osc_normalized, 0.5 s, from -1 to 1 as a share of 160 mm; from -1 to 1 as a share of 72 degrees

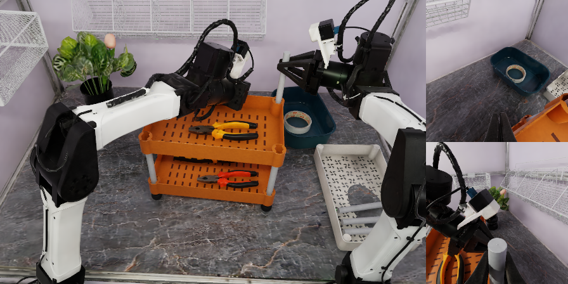R 411 -172 339, 36 93 -1, 93 -36 -7, 15. L 436 -82 252, 71 -53 -47, -60 -80 1, 0. Camera -249 -4 768, 69 -1 -72, 0 -100 1

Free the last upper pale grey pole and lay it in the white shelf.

[-0.006, 0.003, 0.030, -0.001, -0.009, 0.000, 1.00, -0.002, -0.002, 0.002, 0.003, 0.005, 0.000, 1.00]
